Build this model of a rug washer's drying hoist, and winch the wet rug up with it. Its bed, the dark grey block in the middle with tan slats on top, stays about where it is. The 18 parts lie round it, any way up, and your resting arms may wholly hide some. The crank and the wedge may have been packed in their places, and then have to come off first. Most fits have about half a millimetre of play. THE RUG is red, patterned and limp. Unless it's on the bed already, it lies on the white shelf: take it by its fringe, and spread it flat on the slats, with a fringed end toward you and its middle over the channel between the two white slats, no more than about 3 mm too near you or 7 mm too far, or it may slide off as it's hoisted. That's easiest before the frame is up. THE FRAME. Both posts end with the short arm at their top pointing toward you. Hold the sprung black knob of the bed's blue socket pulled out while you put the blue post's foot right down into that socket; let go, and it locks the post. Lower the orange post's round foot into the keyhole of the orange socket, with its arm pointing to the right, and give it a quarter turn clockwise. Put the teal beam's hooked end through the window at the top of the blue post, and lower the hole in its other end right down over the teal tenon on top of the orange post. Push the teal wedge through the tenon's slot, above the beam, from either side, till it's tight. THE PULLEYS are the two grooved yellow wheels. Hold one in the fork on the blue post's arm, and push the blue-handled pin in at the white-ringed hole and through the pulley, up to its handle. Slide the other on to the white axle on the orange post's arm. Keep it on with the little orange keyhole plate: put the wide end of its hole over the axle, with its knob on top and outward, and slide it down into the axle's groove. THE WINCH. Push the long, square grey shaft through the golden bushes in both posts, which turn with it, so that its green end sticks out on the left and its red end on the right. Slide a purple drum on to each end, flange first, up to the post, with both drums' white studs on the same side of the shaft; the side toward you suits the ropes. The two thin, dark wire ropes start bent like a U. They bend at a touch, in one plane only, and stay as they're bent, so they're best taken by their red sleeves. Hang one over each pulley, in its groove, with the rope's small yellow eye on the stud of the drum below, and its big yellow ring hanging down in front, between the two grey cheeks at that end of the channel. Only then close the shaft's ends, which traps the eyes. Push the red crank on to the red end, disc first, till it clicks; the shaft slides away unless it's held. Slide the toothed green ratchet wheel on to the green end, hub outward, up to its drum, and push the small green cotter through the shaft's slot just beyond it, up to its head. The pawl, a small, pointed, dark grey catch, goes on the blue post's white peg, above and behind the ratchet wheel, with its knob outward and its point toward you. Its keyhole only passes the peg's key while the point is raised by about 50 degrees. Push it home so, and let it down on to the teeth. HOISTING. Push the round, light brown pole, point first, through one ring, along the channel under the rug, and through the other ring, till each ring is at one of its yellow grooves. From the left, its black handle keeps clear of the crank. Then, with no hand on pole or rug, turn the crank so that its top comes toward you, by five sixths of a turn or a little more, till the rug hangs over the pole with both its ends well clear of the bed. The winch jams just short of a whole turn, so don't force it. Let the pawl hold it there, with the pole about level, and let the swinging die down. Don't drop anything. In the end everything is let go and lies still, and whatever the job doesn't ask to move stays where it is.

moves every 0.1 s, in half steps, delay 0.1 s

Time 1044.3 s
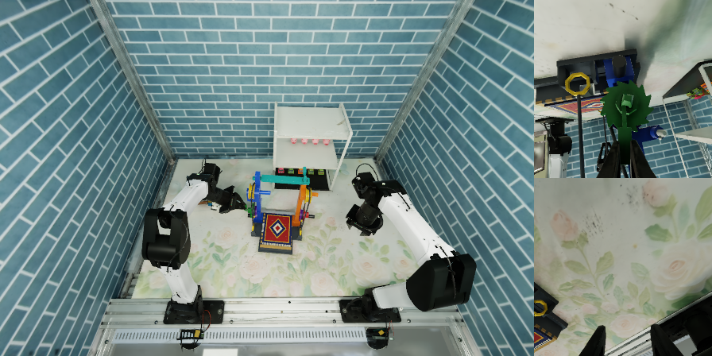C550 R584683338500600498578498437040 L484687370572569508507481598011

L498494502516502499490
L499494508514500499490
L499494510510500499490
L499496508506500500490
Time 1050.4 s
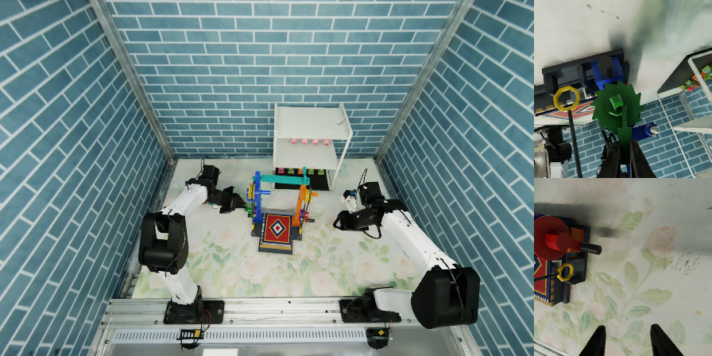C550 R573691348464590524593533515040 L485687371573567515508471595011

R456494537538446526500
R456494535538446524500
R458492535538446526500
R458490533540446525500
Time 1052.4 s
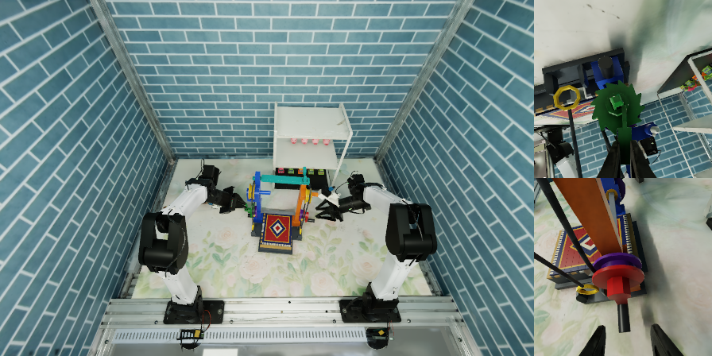C550 R554698367418557502515518597040 L484687371573567515507471595011

R484478495503492516500 L496488502
R484478499503496514500 L494488502
R486478499501496514500 L494488502
R486480499501496512500 L496488504
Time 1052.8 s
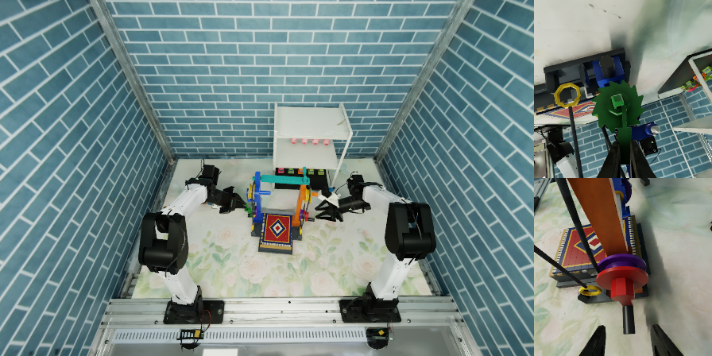C550 R554697367417555500511516598040 L484687371573567514507472596011

R488482501501498512500 L498488504
R490488501501498508500 L500490506
R496494500 L502490506506502498490
L502490506506502496490
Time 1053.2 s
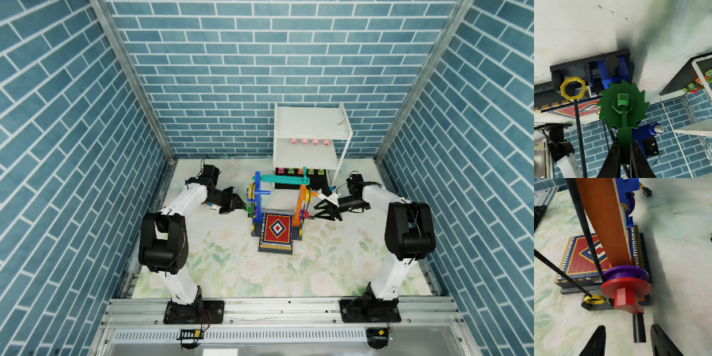C550 R552695367414551500509516598040 L484687370572568513508474596011

L502490506506502496490
L502492506506502496490
L502492506
L502492506
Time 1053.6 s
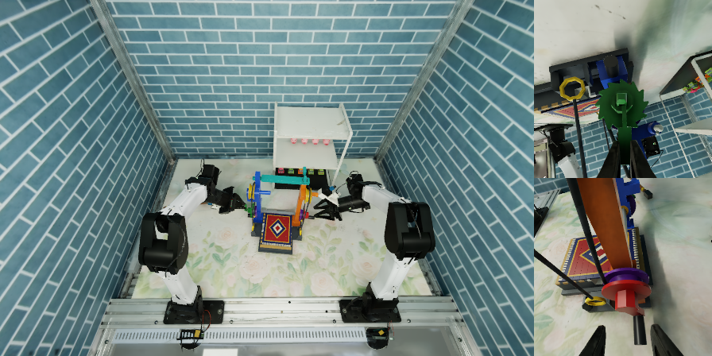C550 R552695367414550499509516598040 L484687370572568513508473596011

L502494504
L502496502
hold
hold
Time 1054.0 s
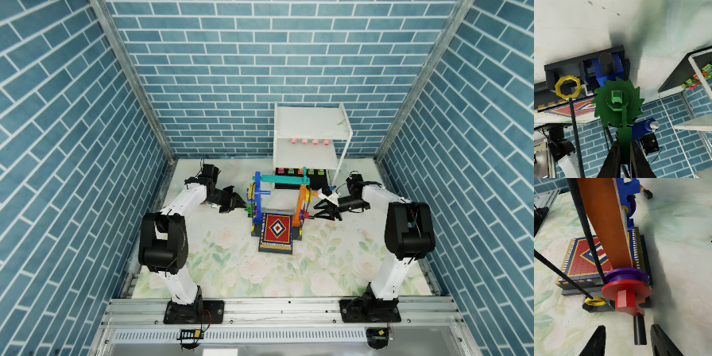C550 R552695367414550499509516598040 L484686371573567514508471595011

hold
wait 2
R498504498514500497500
R496506496530500496500
R494508494542500495500
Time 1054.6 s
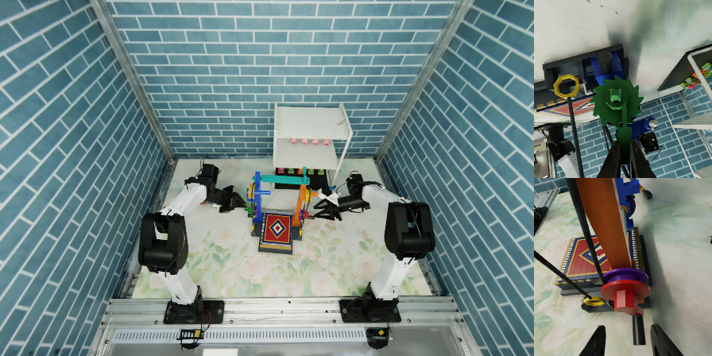C550 R552695367414550500509515599040 L484685371573566514508471595011

R492502497552500495500
R490496507558500494500
R491498511560502494500
R485504515550504495500
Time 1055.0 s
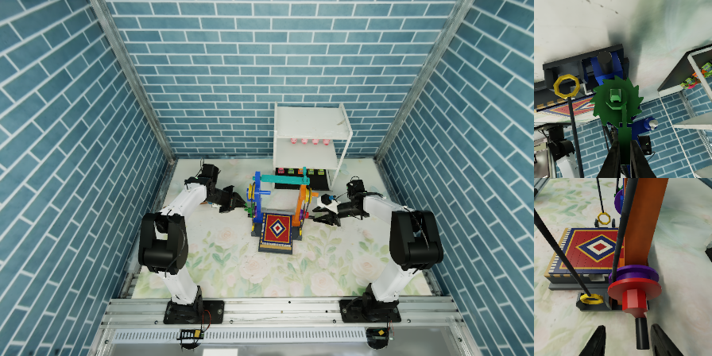C550 R551697364414551509507495600040 L484685371573566514508471595011

R479504521542504495500
R478502526534504496500
R486496523526504496500
R489496519518506497500
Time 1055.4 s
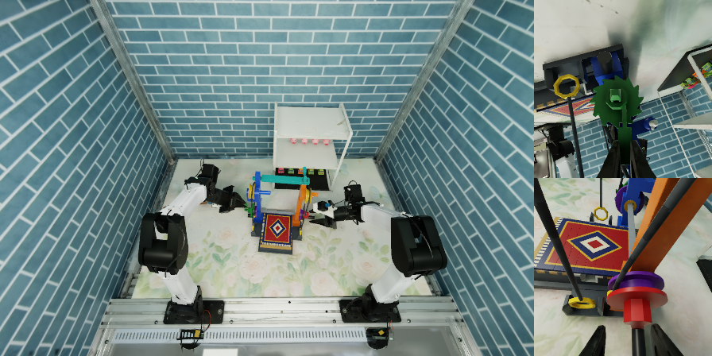C550 R547699365415550516506479598040 L484685371573566514508471595011

R489498515512506497500
R487502509510504497500
R484506507508504497500
R486508507506504498500
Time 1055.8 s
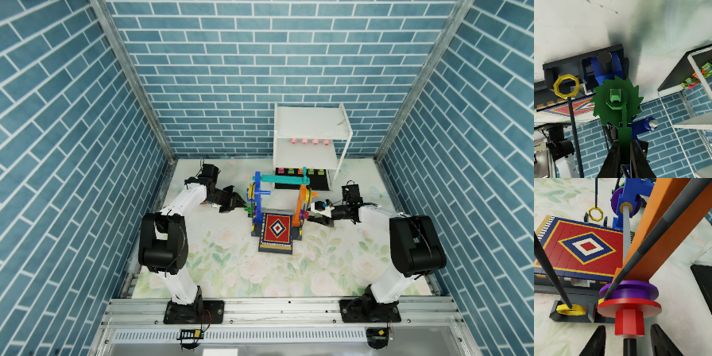C550 R545699367415549519506475597040 L484685371573566514508471595011

R492508507504506498500
R496508504502506498500
R500510502
R500510502
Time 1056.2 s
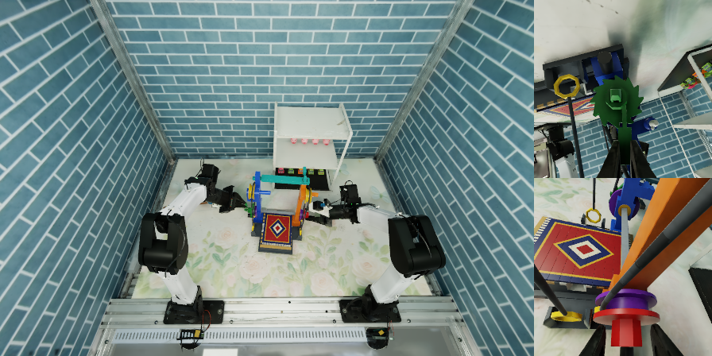C550 R544699367415549520507473596040 L484686371573566514508471595011

R500510500
R500510500
R500506500
hold
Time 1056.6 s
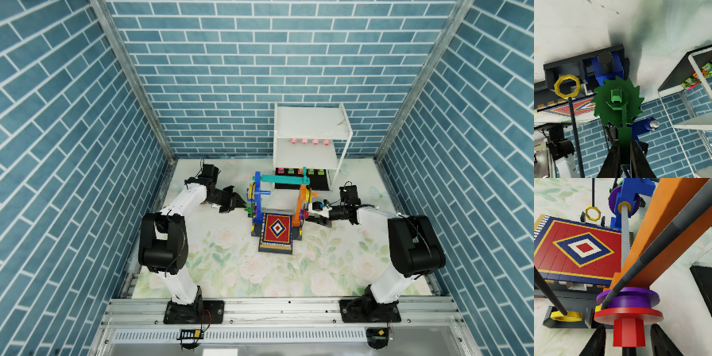C550 R544700367416550520508474596040 L484686371573566514508471595011

hold
hold
hold
hold
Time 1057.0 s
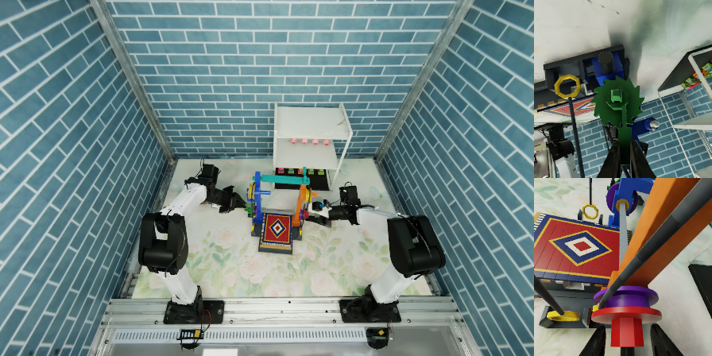C550 R544700368416550522509473596040 L484686371573566514508471595011

R500498498500498502460
R500498498500498502460
R500498498500500500478
R500498498500500500478
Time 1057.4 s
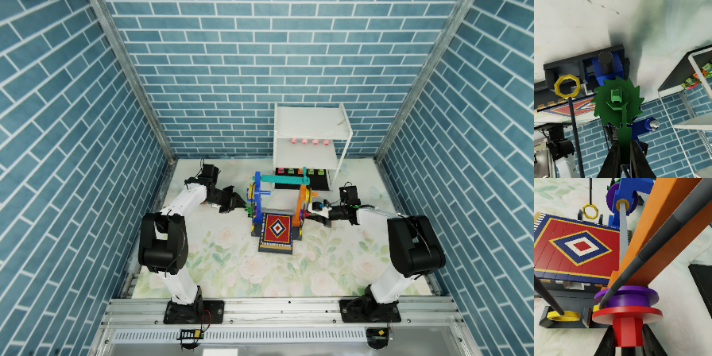C550 R544700368416550522509473596023 L484686371573566514508471595011

R500498498500500500478
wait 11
R498498500486498503490
R496496500472498504490
R492496501472500504490
R488496503476498506490
R488496503486498505490
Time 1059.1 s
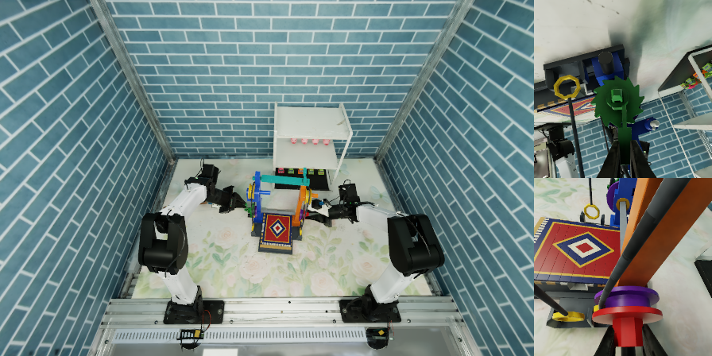C550 R544700367417552518509481598023 L484686371573566514508471595011

R490496503490498505490
R490496503494496506490
R490496505496496506490
R490496505496496506490
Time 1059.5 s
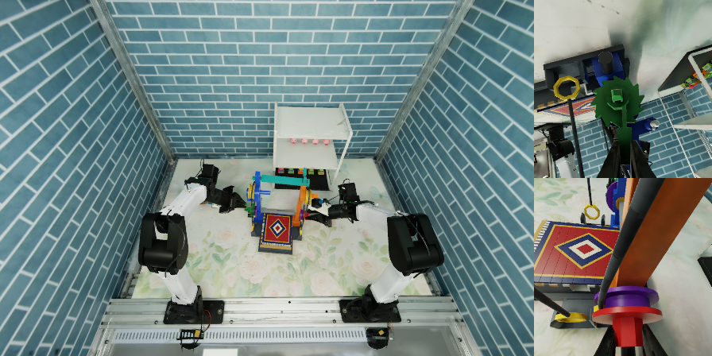C550 R544700367417553517510485598023 L484686371573566514508471595011

R490496503496496506490
R494494502
R494494500
R496494500
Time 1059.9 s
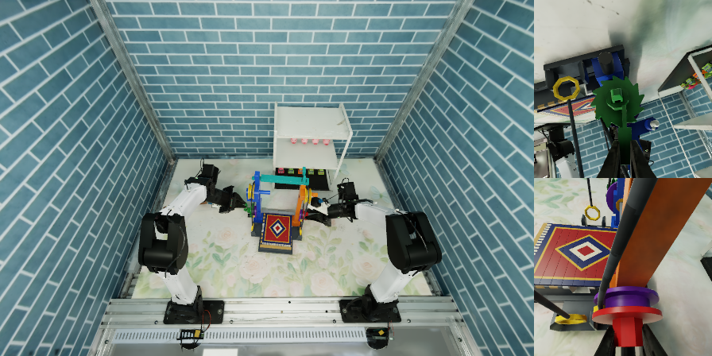C550 R543700367416553515509487599023 L484686371573567514508471595011

R496494502
R496494502
R496494502
R496494502
R496494502
R496494502 L498500498492500501490
R496494502 L496500498484500503490
R496494502 L496500498478500503490
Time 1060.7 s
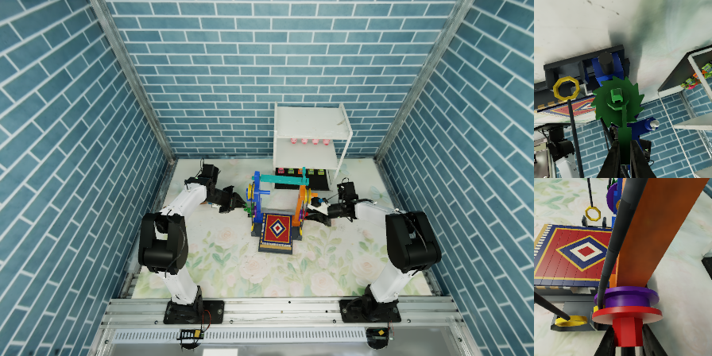C550 R543700367416552514509488599023 L484685371573567513508472596011

R496494502 L494504502472500504490
R496494502 L498516500476500504490
R496494502 L500520496480500503490
R496494502 L500518494486500503490
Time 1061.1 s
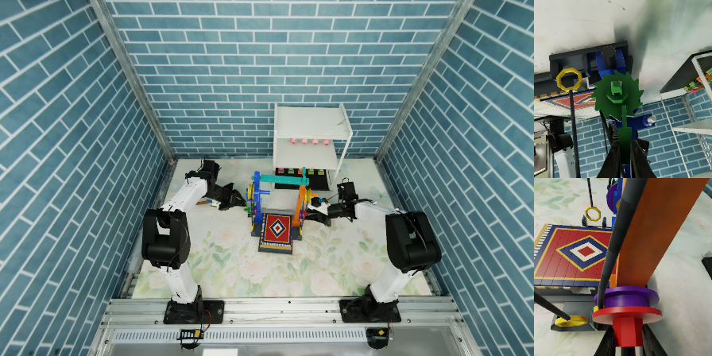C550 R543700367416552514509488599023 L484684371573568508508479598011

R496494502 L500514500490500503490
R496494502 L500512504494500502490
R496494502 L500512506
R496494502 L501512508
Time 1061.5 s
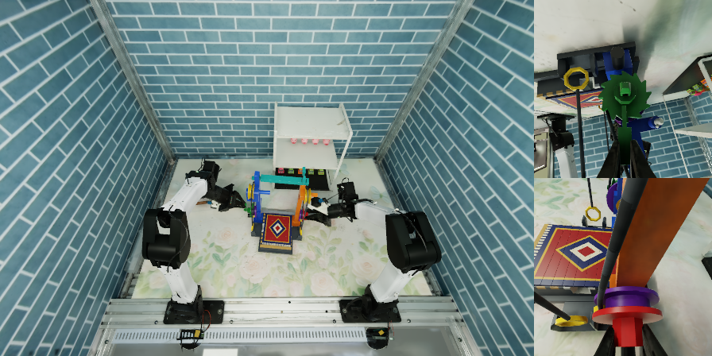C550 R543700367416552514509488599023 L484685370572569506508482598011

R496494502 L500510506
R496494502 L500506504
R496494502
R496494502
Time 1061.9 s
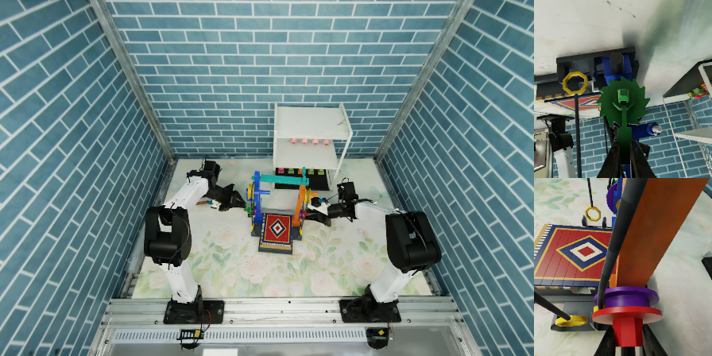C550 R543700367416552514509488599023 L484686371572569505508484598011

R496494502
R496494502
R496494502
R496494502 L502502500
R496494502
R496494502 L502504500
R496494502 L502506500
R496494502 L502506500
R496494502 L500508500
R496494502 L500510500
R496494502 L502512500
R496494502 L502512500
R496494502 L500510498
R496496502 L500510498
R496494502 L500510498
